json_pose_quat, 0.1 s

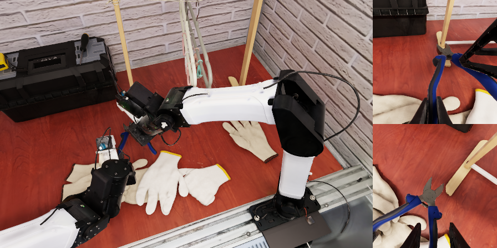R 323 33 128, 49 31 -81, 54 -84 0, 35. L 264 111 109, 88 -19 -43, -19 -98 6, 12. Camera -106 31 721, 56 -19 -81, -32 -95 0
{"right": {"position": [0.323, 0.033, 0.128], "rotation": [0.085, -0.914, -0.267, -0.294], "gripper": 0.035}, "left": {"position": [0.264, 0.111, 0.109], "rotation": [0.074, 0.844, -0.065, 0.528], "gripper": 0.012}}

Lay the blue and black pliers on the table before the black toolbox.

{"right": {"position": [0.313, 0.017, 0.149], "rotation": [0.081, -0.914, -0.264, -0.296], "gripper": 0.042}, "left": {"position": [0.268, 0.108, 0.121], "rotation": [0.089, 0.835, -0.049, 0.540], "gripper": 0.000}}
